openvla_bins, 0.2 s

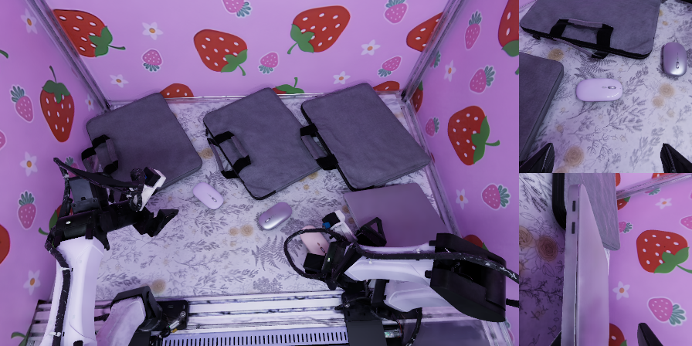R 294 143 827, 53 -54 66, 37 -55 -75, 49. L -244 75 786, 53 -16 83, 73 59 -36, 83. Camera 910, -2 -49 -87

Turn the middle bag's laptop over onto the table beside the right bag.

125 135 142 108 120 128 166 128 128 128 128 128 128 229
